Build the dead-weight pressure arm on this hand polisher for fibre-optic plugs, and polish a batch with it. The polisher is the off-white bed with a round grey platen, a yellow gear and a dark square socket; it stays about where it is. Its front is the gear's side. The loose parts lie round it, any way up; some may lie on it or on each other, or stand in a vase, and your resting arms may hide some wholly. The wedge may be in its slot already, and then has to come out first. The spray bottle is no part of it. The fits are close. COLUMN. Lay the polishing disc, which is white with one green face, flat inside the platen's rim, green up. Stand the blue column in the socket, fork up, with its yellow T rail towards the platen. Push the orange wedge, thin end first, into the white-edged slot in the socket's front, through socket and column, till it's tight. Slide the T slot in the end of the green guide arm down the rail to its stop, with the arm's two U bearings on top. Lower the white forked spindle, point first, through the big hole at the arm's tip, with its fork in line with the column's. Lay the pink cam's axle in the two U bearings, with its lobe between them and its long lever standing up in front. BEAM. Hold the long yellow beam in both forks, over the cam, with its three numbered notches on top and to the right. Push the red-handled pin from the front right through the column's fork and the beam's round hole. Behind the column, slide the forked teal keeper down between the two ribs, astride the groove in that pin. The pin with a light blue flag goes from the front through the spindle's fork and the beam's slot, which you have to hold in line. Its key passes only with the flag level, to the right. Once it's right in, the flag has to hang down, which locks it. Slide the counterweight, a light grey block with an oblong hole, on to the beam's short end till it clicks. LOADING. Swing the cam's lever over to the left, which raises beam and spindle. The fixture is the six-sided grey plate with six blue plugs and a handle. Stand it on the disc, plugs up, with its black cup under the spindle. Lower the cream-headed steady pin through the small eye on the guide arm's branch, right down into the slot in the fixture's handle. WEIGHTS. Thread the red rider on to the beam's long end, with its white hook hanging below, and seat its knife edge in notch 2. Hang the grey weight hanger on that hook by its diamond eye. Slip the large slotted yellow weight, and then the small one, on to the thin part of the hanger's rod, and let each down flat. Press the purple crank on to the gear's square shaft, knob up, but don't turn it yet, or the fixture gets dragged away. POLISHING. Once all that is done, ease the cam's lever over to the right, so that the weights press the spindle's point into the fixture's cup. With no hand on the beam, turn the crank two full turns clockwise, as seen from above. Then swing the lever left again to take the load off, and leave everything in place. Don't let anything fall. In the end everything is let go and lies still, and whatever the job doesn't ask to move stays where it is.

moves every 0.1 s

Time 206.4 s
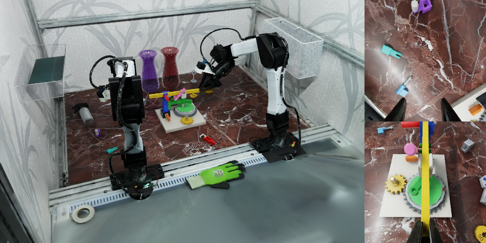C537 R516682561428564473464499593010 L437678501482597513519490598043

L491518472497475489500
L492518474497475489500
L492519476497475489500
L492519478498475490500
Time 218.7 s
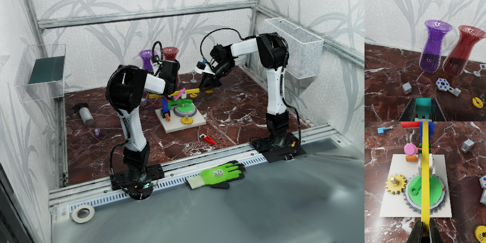C537 R516682561428564473464499593010 L467661554463528589590488542020

L510490501506502509490
L509494500504501508490
L509499500502502506490
L507500500502502505490
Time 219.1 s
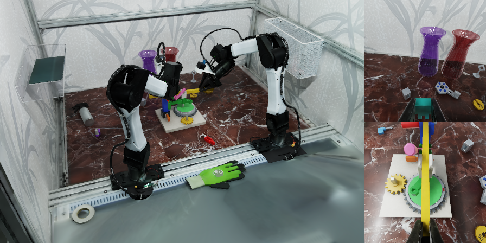C537 R516682561428564473464499593010 L470660554462521590592493540020

L505501500502501504490
L507501499501502504490
L507502499501502504490
L507502498501502504490
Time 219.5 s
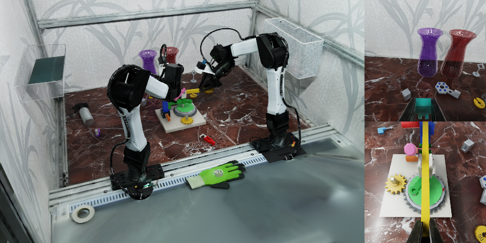C537 R516682561428564473464499593010 L471660553463519591592497538020

L507503498501502504490
L508504498501502504490
L508504497501501503490
L507504496501501503490
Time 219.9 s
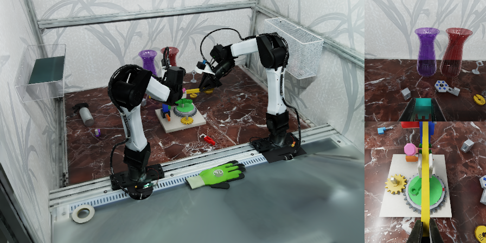C537 R516682561428564473464499593010 L474662552464516592593501537019

L506504496
L503504497
L503504497
L503506496
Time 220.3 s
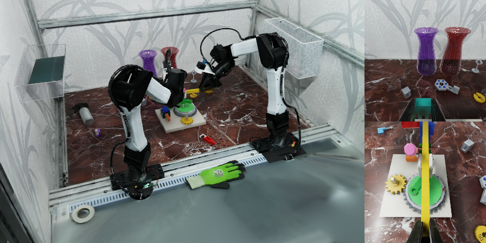C537 R516682561428564473464499593010 L475663550463515592593502537019

L503506496
L502504498
L501502500
hold
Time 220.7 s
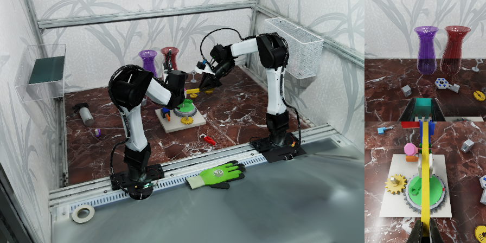C537 R516682561428564473464499593010 L475664549463515592593502537019

L501501501
L501502501
L501502501
L501502501
L501501501
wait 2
L502502501
